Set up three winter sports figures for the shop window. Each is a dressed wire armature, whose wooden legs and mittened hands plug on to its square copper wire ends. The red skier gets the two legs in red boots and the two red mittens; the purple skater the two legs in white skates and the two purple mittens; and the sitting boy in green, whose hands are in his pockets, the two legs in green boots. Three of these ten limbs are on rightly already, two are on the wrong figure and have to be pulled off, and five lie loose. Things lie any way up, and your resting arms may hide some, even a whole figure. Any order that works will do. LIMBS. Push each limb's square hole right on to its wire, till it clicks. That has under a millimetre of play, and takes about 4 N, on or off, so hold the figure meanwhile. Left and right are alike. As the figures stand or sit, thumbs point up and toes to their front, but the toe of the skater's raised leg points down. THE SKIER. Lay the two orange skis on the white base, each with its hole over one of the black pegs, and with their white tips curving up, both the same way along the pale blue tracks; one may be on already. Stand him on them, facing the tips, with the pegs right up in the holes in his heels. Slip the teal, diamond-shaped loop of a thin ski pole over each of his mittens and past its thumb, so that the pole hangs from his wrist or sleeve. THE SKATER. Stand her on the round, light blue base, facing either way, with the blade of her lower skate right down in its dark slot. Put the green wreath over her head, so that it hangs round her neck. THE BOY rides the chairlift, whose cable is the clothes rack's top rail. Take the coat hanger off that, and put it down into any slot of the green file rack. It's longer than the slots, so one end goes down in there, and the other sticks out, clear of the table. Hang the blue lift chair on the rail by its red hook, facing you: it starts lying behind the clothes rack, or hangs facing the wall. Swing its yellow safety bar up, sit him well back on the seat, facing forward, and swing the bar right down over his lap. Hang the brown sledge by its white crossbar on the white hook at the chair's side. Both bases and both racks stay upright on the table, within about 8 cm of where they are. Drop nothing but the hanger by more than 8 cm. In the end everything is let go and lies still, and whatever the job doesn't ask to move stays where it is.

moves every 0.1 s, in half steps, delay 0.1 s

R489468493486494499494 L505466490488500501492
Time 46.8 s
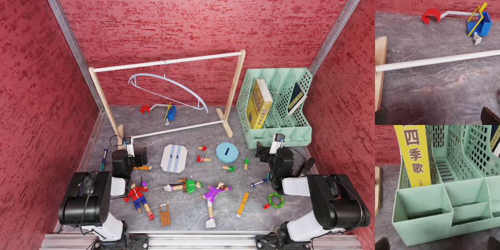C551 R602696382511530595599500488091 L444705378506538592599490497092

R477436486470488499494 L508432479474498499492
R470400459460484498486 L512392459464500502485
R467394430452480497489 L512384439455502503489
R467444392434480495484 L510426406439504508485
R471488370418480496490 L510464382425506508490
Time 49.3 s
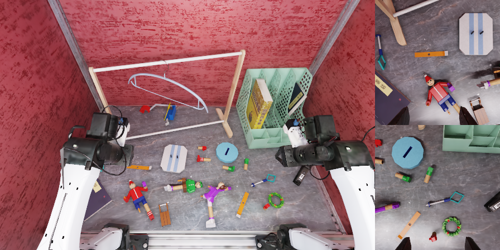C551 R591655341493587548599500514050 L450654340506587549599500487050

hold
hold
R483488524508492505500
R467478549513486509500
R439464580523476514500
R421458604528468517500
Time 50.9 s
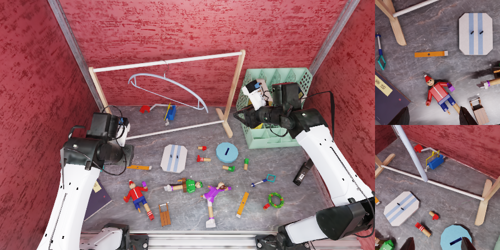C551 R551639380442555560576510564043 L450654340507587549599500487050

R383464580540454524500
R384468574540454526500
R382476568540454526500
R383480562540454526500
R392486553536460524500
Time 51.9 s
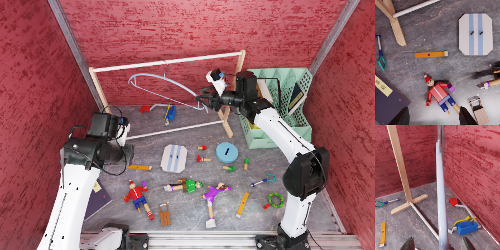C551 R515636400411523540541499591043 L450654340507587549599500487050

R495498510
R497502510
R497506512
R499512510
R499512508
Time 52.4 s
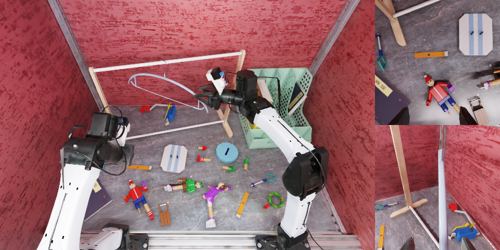C551 R514634401410519539540497592043 L450654340507587549599500487050

R502506504
hold
hold
R485504507
R475504511498502500500
R474506515
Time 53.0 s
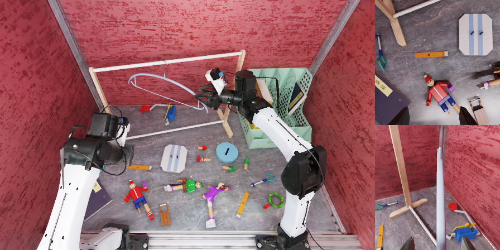C551 R514635402410519539539497592043 L450654340507587549599500487050

R473508511
R475508509
R479506512496506500500
R485506509496506498500
R487508509496506498500
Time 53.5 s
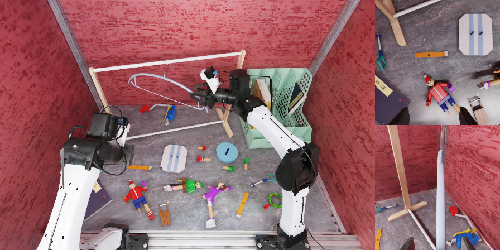C551 R509635404410519539538496592043 L450654340507587549599500487050

R485510509496504498500
R483512510494504497500
R483516510494504497500
R487516507492504497500
R494514503492504497500
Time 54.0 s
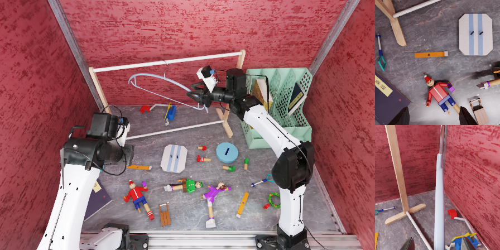C551 R506635405410518539539495592043 L450654340507587549599500487050

R498510502492504497500
R498510500494504497500
R498510500492504497500
R498512500492504497500
R498510500494504499500
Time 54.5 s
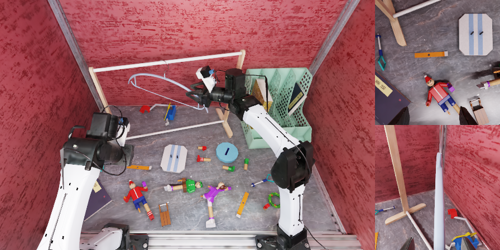C551 R506636406410519539539496592043 L450654340507587549599500487050

R500508500
R500504502
R502504500
R500504500
R500504498
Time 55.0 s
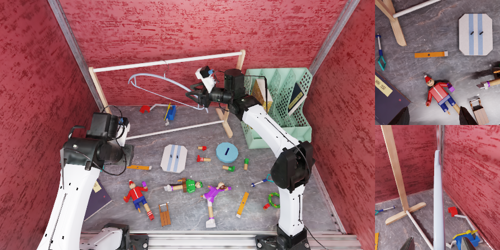C551 R506637406411520540541497591043 L450654340507587549599500487050

hold
hold
R500492498
R500490498
R500492498
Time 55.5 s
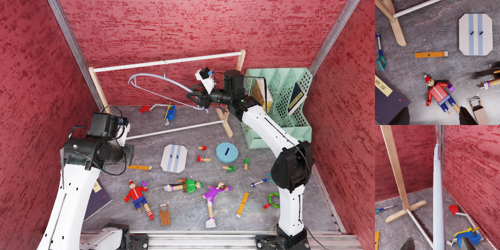C551 R506638406411521540541498591043 L450654340507587549599500487050

R500492498
R500494498
R500492498502500500460
R500494498500500500460
R500494498500500500478
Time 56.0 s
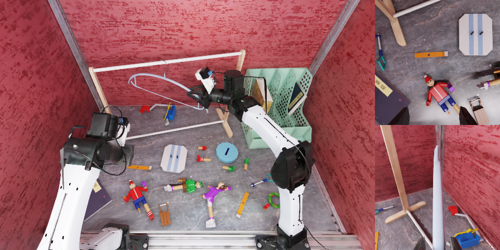C551 R505638406411520540541498591016 L450654340507587549599500487050

R500494498500500500490
R500494498500500500490
R500494498500500500490
R500494498
R500494498
R500494498
R500494498
R502494498
R502494500
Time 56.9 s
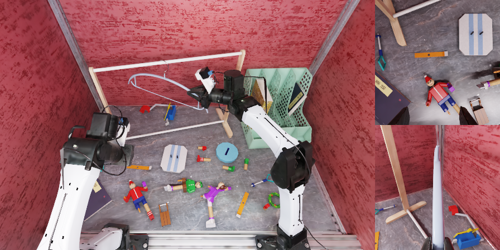C551 R505638406411521540541498591010 L450654340507587549599500487050

R502496500
R500496500
R500496500
R502496500
R502496500
hold
R500496500
R500480502
R500466504
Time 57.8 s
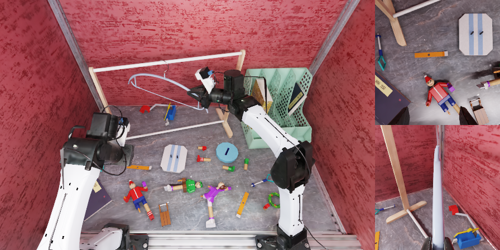C551 R505638406411521540541498591010 L450654340507587549599500487050

R502456498500500500490
R503470492
R503496494490500497490
R501504494486500495490
R500500496490500497490
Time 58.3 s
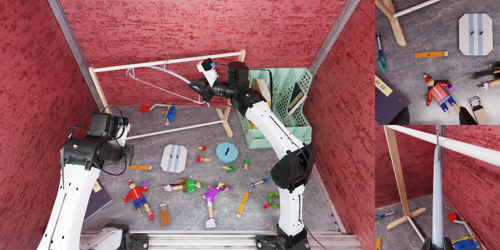C551 R506627404411518541541496591010 L450654340507587549599500487050

hold
R495526506492500497490
R495532508492500497490
R495528508492500497490
R495528508494500497490
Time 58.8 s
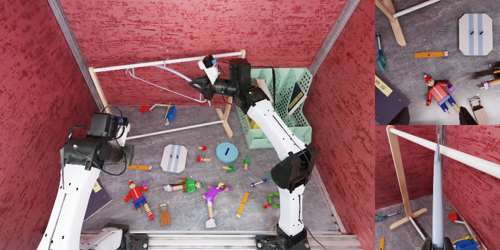C551 R507623403411519541541497591010 L450654340507587549599500487050

R495526508494500497490
R495524508
R495522508
R497516506
R500508504
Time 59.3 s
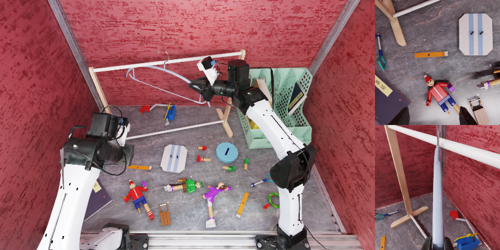C551 R506626403411520540541499591010 L450654340507587549599500487050

hold
R500496498
R500496498
R500496500
R500494498
R500494498
R500494498
R500494498
R500494498
R500494498
R503494486
R507492475
R509490467
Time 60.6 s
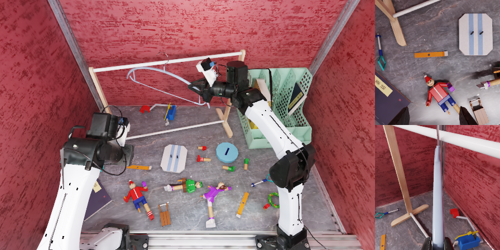C551 R506630404411523540541500591010 L450654340507587549599500487050

R514464459506500503490
R516438459511500507490
R512434463513498507490
R508444465513498507490
R506454464512496505490
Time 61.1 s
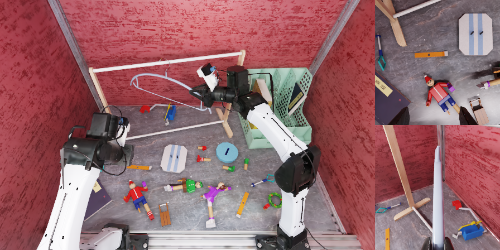C551 R508632400412525541543503590010 L450654340507587549599500487050

R508460465510496505490
R508460463510496505490
R506464464508496505490
R505462470510496503490
R504462480510496505490
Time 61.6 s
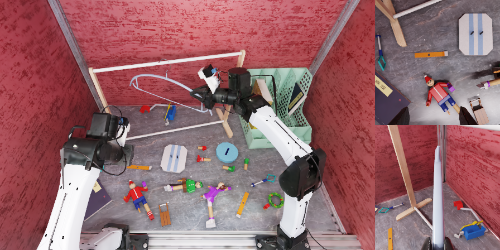C551 R508631397412525541543502590010 L450654340507587549599500487050

R506462483510498505490
R506462483510498505490
R506460483510498505490
R506460484510498505490
R503468488508498503490
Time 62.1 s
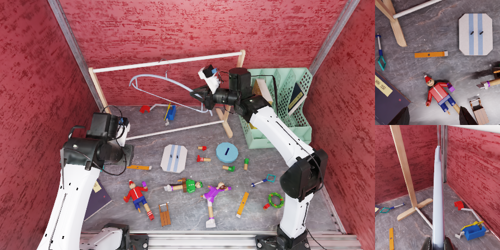C551 R508629396412524541543502590010 L450654340507587549599500487050

R501482494
hold
R498504502
R498504504
R498504504
R500504504
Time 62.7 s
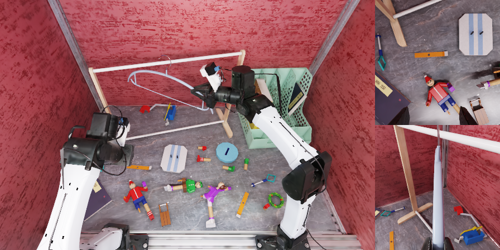C551 R509625394411521541542500591010 L450654340507587549599500487050

R500510504
R500516504
R500516504
R500516504
R500514504
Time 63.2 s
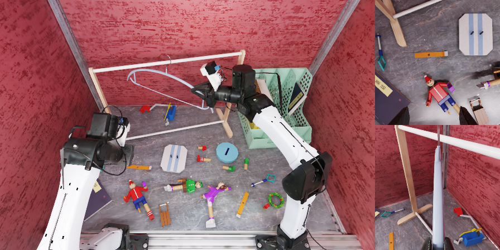C551 R509624394411521541542499591010 L450654340507587549599500487050

R499512506
R499512506
R499510506
R500508504
hold
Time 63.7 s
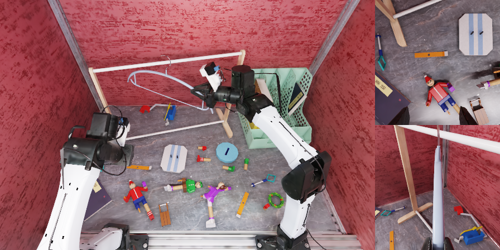C551 R509626394411522541542500591010 L450654340507587549599500487050

hold
hold
R504482476510494497490
R511464453519490494490
R524440420529486489490
R539414391537484488490
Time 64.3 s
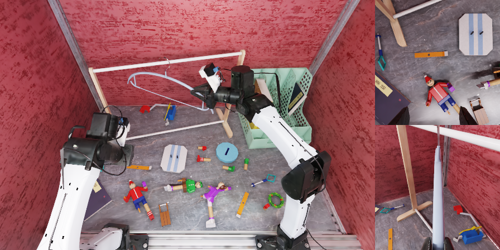C551 R509627393411523540540496592010 L450654340507587549599500487050

R559390371545484489490
R547406398537488494490
R554422403535492494490
R554452421527496491490
R562472428521500488490
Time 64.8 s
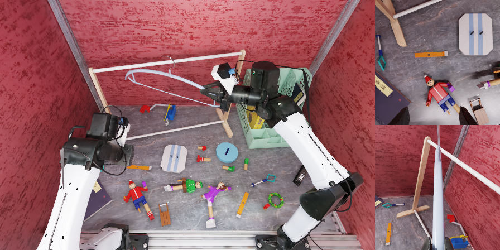C551 R517609375409518538532472591010 L450654340507587549599500487050

R569464431521504488490
R554470445517504494490
R561470454515510495490
R572478465513516495490
R587478471513522495490
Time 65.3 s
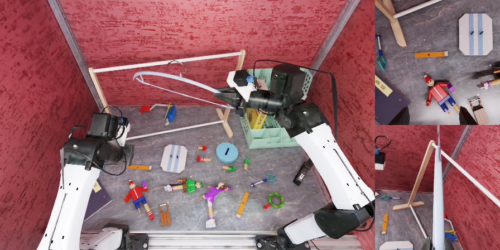C551 R527603365411518541532460586010 L450654340507587549599500487050

R595474474512530497490
R597472474512532497490
R597474478510534499490
R598480486510538499490
R600486490508540499490
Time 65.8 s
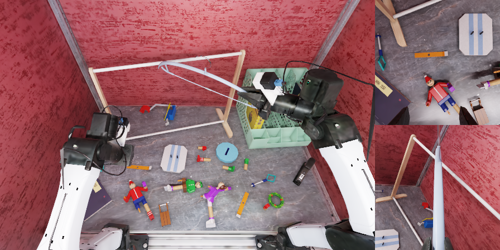C551 R544598362419514557545453576010 L450654340507587549599500487050

R589490491506538499490
R591488493506540501490
R593492494504542500490
R585494497504538500490
R587496497502540502490
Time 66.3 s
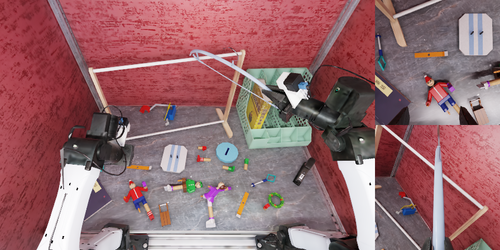C551 R562595361435511575561449561010 L450654340507587549599500487050

R591498499502542502490
R580500500500538504490
R584504503499540506490
R588510507497540508490
R582510506497538508490
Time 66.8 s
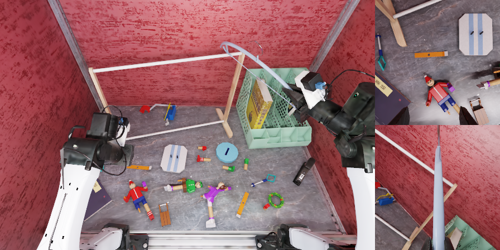C551 R577595363453511588573448545010 L450654340507587549599500487050

R581512512497538510490
R581518516495536512490
R583520519495536512490
R580528524495536514490
R575538532492532515490
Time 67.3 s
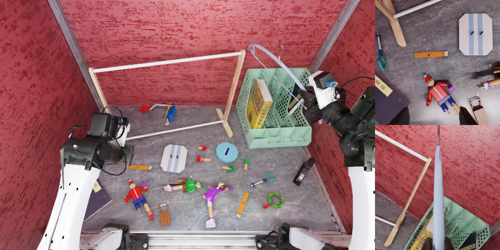C551 R592600366473514595583453531010 L450654340507587549599500487050

R575544538490532517490
R557528528495524514490
R551530529495522514490
R549536529495520514490
R557546536490522515490
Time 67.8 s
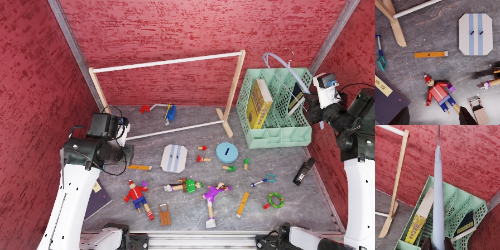C551 R603609373484522596589462523010 L450654340507587549599500487050

R545536529493518511490
R541542530493518513490
R537546528493516513490
R543556535490518517490
R537544528495516514490
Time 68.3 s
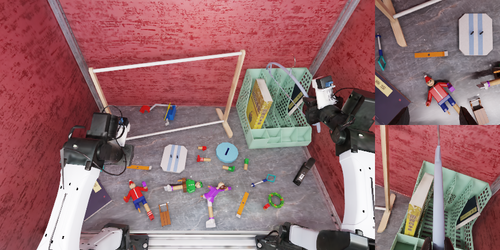C551 R609620379490530595593470519010 L450654340507587549599500487050

R534548526493514513490
R532550523493514513490
R533562530490514517490
R528558523490512515490
R526562523490512515490
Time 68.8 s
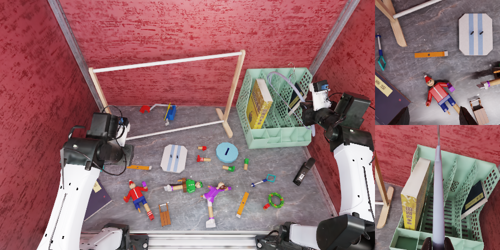C551 R614633385492539592596479517010 L450654340507587549599500487050

R524556519492512515490
R524564523490514515490
R522550518493512511490
R518556516491512513490
R515552512493512513490
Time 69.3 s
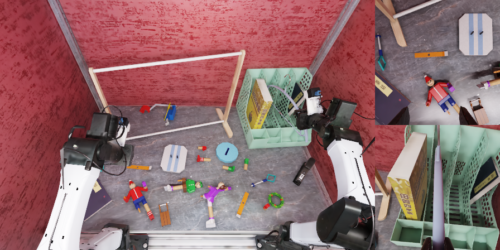C551 R616647388493548587598489514010 L450654340507587549599500487050

R515552510493512513490
R515552510493510511490
R513534507497510508490
R511524507499508506490
R511518507501508506490
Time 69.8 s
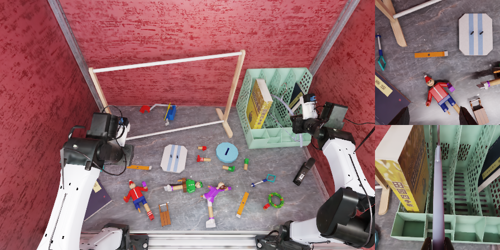C551 R617658389492554584599496512010 L450654340507587549599500487050

R511518507501508506490
R509522507499508506490
R510520505500508504490
R510518505500508504490
R510518505500508504490
